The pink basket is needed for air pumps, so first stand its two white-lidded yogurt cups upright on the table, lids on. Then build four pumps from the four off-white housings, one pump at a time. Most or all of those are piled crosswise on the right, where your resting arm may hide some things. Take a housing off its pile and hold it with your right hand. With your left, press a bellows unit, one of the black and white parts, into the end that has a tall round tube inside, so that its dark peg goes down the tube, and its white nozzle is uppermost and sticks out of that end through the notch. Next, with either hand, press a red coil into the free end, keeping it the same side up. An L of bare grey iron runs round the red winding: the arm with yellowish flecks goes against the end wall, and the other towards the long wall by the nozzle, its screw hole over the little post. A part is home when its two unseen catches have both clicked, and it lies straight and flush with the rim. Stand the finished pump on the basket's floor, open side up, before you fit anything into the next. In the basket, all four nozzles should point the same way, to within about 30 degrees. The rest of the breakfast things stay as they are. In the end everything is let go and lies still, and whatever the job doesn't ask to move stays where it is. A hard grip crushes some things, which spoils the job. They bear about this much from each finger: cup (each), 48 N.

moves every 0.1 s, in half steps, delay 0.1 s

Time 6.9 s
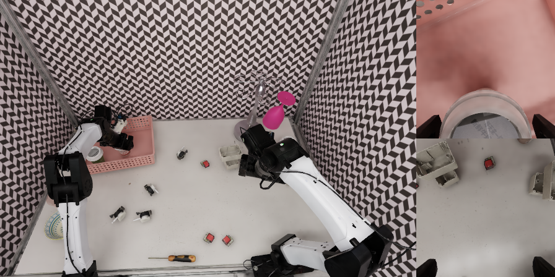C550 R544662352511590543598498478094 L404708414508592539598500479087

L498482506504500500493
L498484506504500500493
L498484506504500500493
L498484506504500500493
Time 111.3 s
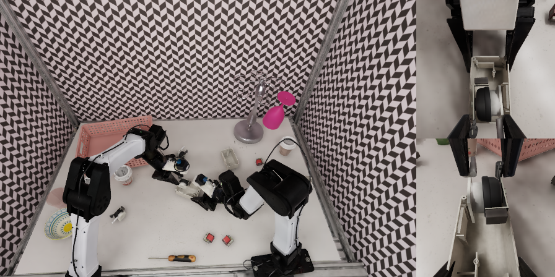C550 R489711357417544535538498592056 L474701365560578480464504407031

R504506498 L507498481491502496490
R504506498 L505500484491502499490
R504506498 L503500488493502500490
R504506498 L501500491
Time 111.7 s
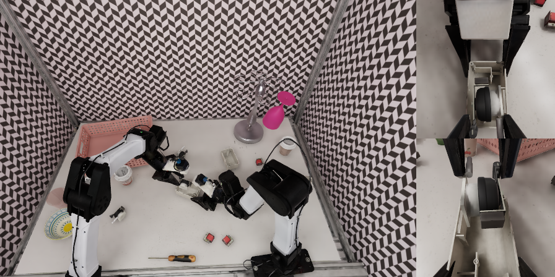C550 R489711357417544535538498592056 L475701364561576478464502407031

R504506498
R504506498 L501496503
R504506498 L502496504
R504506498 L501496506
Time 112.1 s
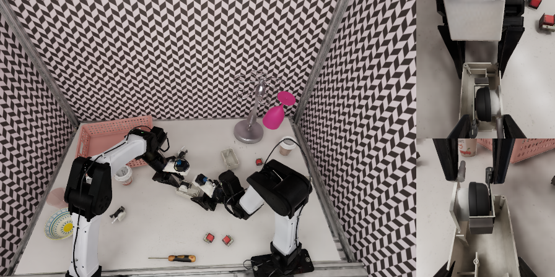C550 R489711357417544535538498592056 L475701362561575475463499407031

R504506498 L501496503
R504506498 L501498503
R504506498
R504506498
R504506498 L500498507500506500490
R504506498 L504498512500512500490
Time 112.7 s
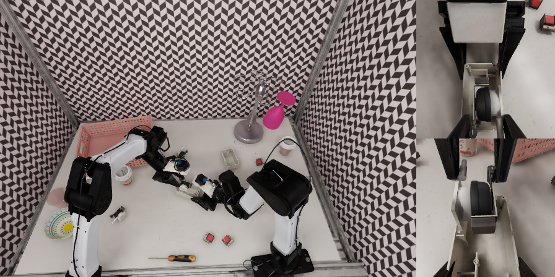C550 R489711357417544535538498592056 L475701363561575476463500407031

R504506498 L501508510498512499490
R504506498 L498520496494508501490
R504506498 L493530486492504502490
R504506498 L493532488494502501490
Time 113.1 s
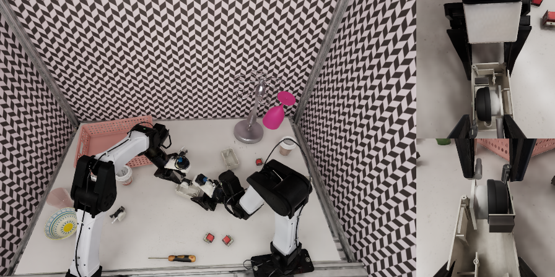C550 R489711357417544535538498592056 L477701365561575474458502409031

R504506498 L491536487
R504506498 L491542487
R504506498 L492540490
R504506498 L493536493
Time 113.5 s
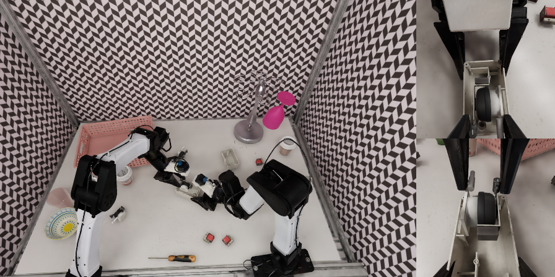C550 R489711357417544535538498592056 L476704363560575472457500410031

R504506498 L495532497
R504506498 L494530498
R504506498 L496522500
R504506498 L494520498
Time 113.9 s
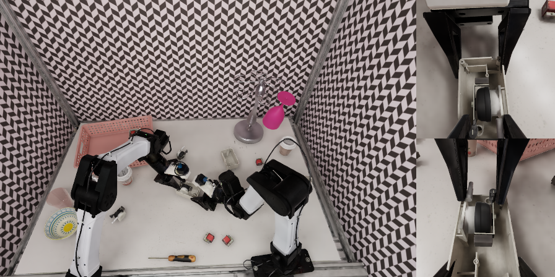C550 R489711357417544535538498592056 L476707363560575472457501410031

R504506498 L495516497
R504506498 L495516497
R504506498 L493516496
R504506498 L493516496
R504506498 L496514495
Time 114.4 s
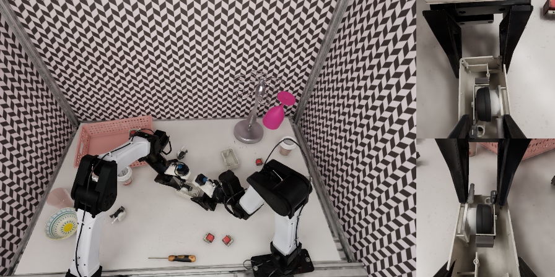C550 R489711357417544535538498592056 L476708363560575473457501410031

R504506498 L498510496
R504506498 L499504497
R504506498 L498504499
R504506498
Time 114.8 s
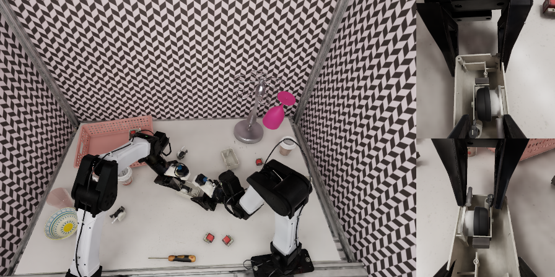C550 R489711357417544535538498592056 L475709363560575472457500410031

R504506498
R504506498
R504506498 L502500501500500500514
R504506498 L500500500500500500510
R504506498 L500500500500500500509
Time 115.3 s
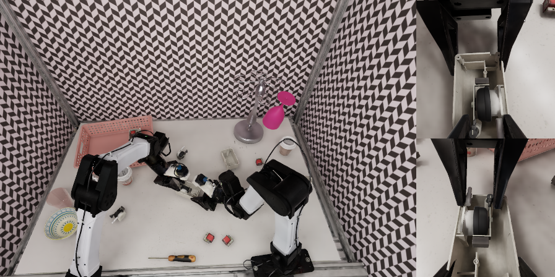C550 R489711357417544535538498592056 L475709363560575472457500410031

R504506500
R504506500
R504506500
R504506500 L493484500
R504506500 L486468503
R504506500 L482444505494492506500
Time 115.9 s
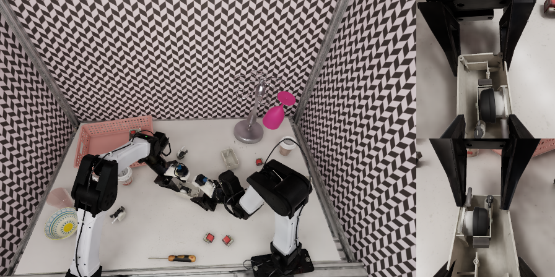C550 R489711357417544534537498593056 L475710363560575472457501410040

R504506500 L480426506489486510500
R504506500 L484422506473460523500
R504506500 L489426502460436536500
R504506500 L492430497448416547500
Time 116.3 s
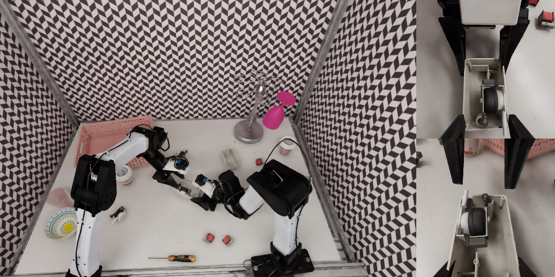C550 R489711357417544534537498593056 L474703364560575471465492407040

R504506500 L493428496446404554500
R504506500 L499428497448398555500
R504506500 L502428497451394554500
R504506500 L500440500454388553460
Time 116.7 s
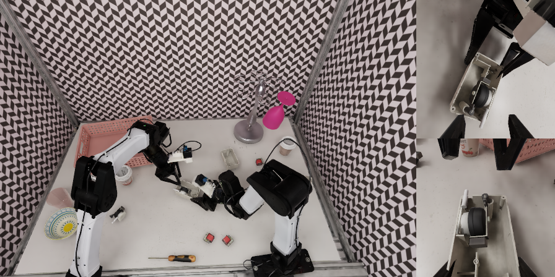C550 R489711357417544534537498593056 L474697362553580472511461409040

R504506500 L496452502455386554460
R504506500 L495460504459382552483
R504506500 L496464507463382550500
R504506500 L497464508467380548500
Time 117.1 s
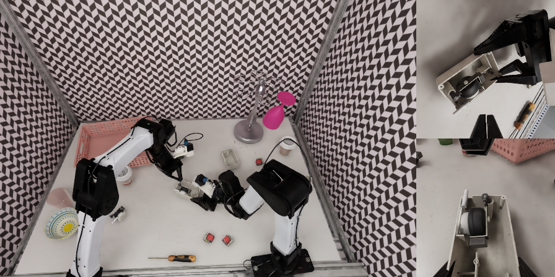C550 R489711357417544534537498593056 L475695360544586474563450441000

R504506500 L498464511471378548500
R504506500 L499464513475376546500
R504506500 L499464513478374545500
R504506500 L497474515482372543500
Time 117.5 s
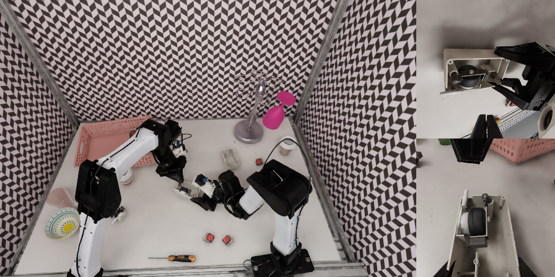C550 R489711357417544534537498593056 L476695358537590477591460487000

R504506500 L496480517486372541500
R504506500 L498490518491370540500
R504506500 L498502518494370539500
R504506500 L498506518496376536500
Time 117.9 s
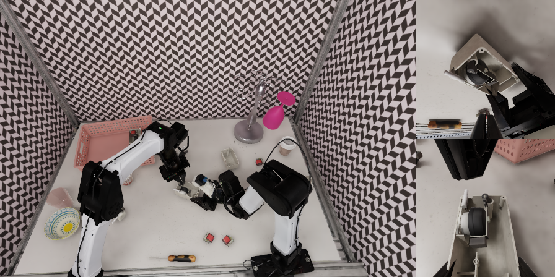C550 R489711357417544534537498593056 L478698357527595482585486551000

R504506500 L498506522501382532500
R504506500 L495504526505406525500
R504506500 L494504525510430518500
R504506500 L494504525511456512500
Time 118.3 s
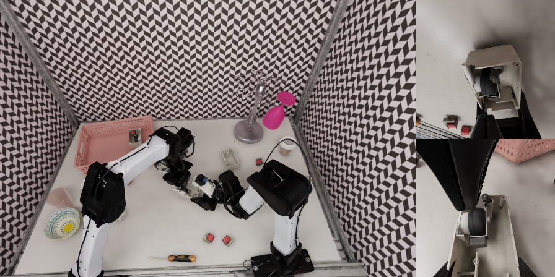C550 R489711357417544534537498593056 L479702356520597486552502585000

R504506500 L493506522513472509500
R504506500 L496496521515484507500
R504506500 L495490518514488504500
R504506500 L497482519514492504500
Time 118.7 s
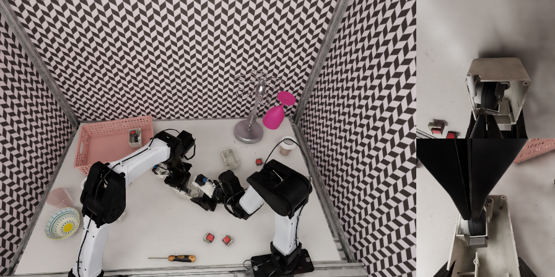C550 R489711357417544534537498593056 L479706357519598488541504591000

R504506500 L496482517514494504500
R504506500 L495480516514494504500
R504506500 L495480516514496504500
R504506500 L494480513511496505500
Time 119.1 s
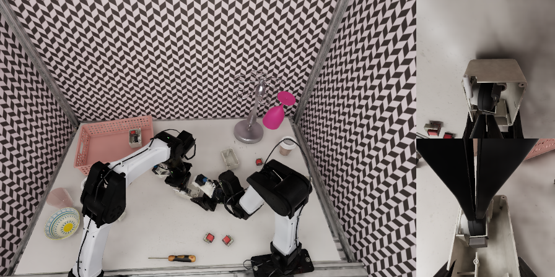C550 R489711357417544534537498593056 L479706358518598489540503592000

R504506500 L496480509509498501500
R504506500 L498482506507498500500
R504506500 L500488504
R504506500 L499496502
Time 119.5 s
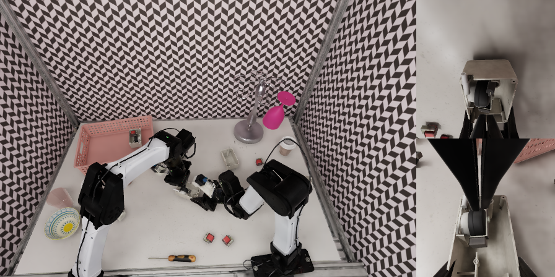C550 R489711357417544534537498593056 L479704359517598494538499593000

R504506500
R504506500 L501506498
R504506500 L501506498
R504506500 L501504498
R504506500 L501504498
R504506500 L501504498
R504506500 L501504498
R504506500 L501504498
R504506500 L499504497
R504506500 L498516496
R504506500 L494526494497500501500
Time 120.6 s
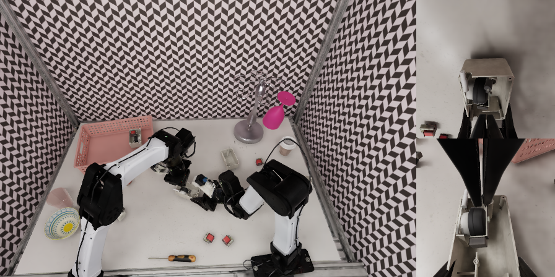C550 R489711357417544534537498593056 L479703360517598495538498593000

R504506500 L494532494
R504506500 L497526501
R504506500 L501528506500500500500
R504506500 L501530506
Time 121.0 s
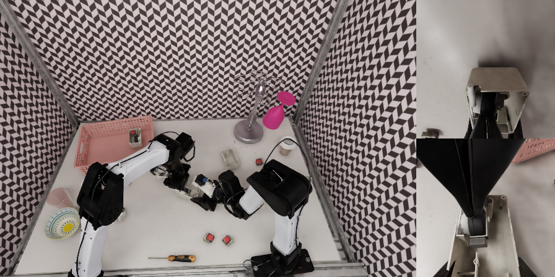C550 R489711357417544534537498593056 L478707358516599493538500593000

R504506500 L494572487488500507500
R504506500 L487614468479502515500
R504506500 L476656444466504523500
R504506500 L465698421456506531500
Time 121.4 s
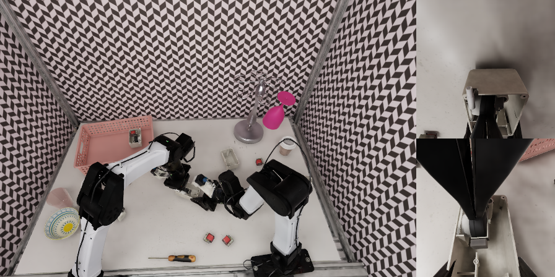C550 R489711357417544534537498593056 L478709358516599494538499593000

R504506500 L467684419456506531500
R504506500 L469674423458506528500
R504506500 L480626446471504519500
R504506500 L489580469481502511500
R504504500 L496532488492500505500
R504504500 L503492507502498497500
R504504500 L501470503
R504504500 L502444501
R504506500 L501452503
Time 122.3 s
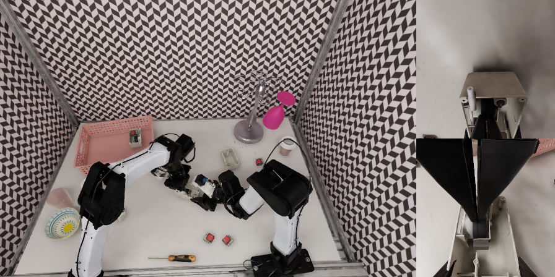C550 R489711357417544534537498593056 L478710359516599494538499593000

R504506500 L499468502
R504506500 L496488495
R504506500 L494490494
R504506500 L496490495
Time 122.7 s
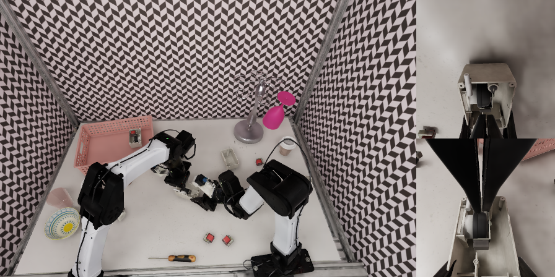C550 R489711357417544534537498593056 L478706360516599495538499593000

R504506500 L496490495
R504506500 L496490495
R504506500 L496490495
R504506500 L498490496
R504506500 L499490497
R504506500 L498492499
R504506500 L500492500
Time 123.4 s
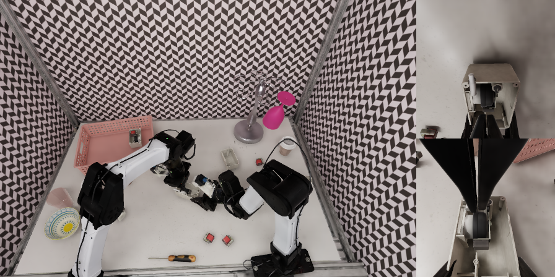C550 R489711357417544534537498593056 L478705359516599494537500593000

R504506500 L500496500
R504506500
R504506500
R504506500
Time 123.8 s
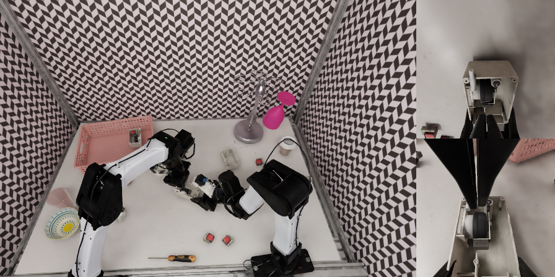C550 R489711357417544534537498593056 L478704359516599495537499593000

R504506500
R504506500
R504506500
R504506500
R504506500
R504506500499502497529 L488492507
R504506500499502497529 L475484513
R503502502501502498525 L455462518502524497500
R487472513510500511500 L437442528505546492500
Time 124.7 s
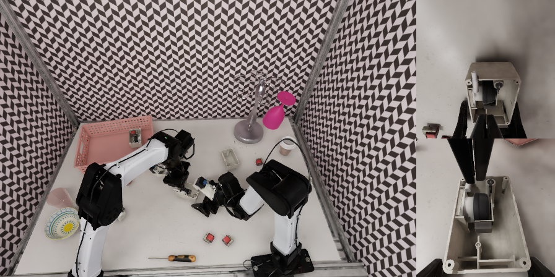C550 R491715355420550533538500593083 L477704359516599493537500593000

R496458509508500510500 L437428531514576483500
R505444508507500512500 L446426525520598477500
R521414497506502513500 L457434511522616474500
R531382492506502516500 L464444508525624473500
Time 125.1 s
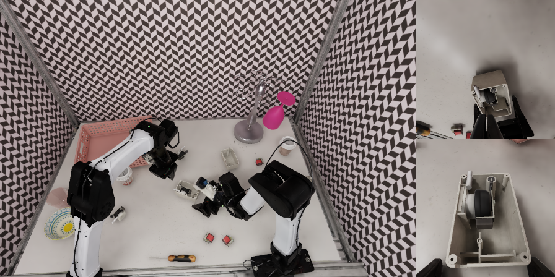C550 R493715354421553532539501592083 L466696364521597493563492578000

R522368476485518509500 L465454511527626472540
R512378460460530500500 L464462512531628470540
R507408441434548488500 L465474513534628470540
R511434435419562481500 L465486513535626468540
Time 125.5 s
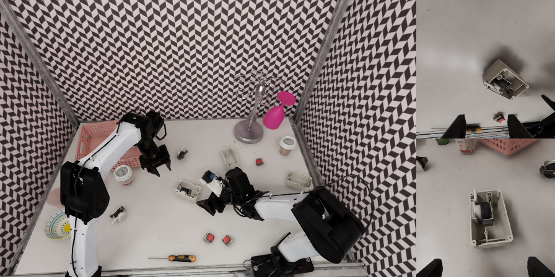C550 R498700351423553535545506589083 L460690365528596490590478538039

R523464431416578475460 L466494516538626467540
R532480432419588471460 L468500520540624464522
R532484435429598471478 L469504523543624463506
R528478442439604473500 L470512521543624463500
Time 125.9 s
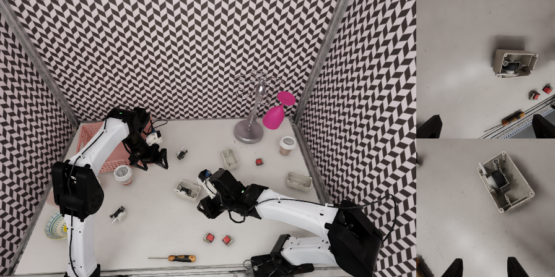C550 R498694336447580526574529561044 L452687368536592488588462473087

R522482448451610473500 L471514519544622462500
R521488449458614473500 L471512519548620459500
R519504448470620473500 L471510519553618458500
R515518448478622471500 L471508519557618456500
